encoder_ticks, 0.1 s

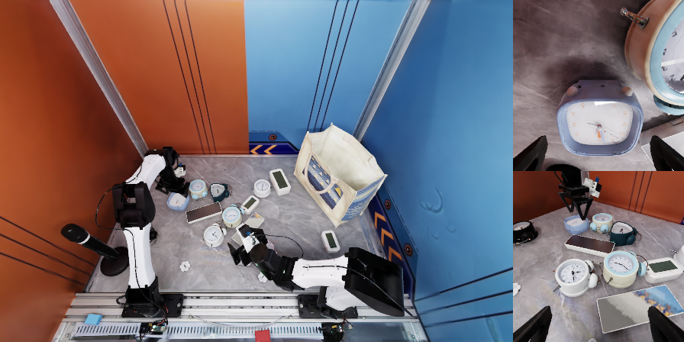R joints 69 78 23 32 26 11, 202 3 134, 72 60 -35, 64 -77 -1, 93. L joints 2 133 117 -76 0 14, 442 320 68, -4 0 -100, -20 -98 1, 93. Camera -120 -59 901, 65 0 -76, 0 -100 0
2829,2933,2305,2414,2348,2171,93,2068,3560,3374,1189,2052,2203,93

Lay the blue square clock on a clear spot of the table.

2829,2933,2305,2414,2348,2171,94,2067,3552,3315,1265,2053,2202,94
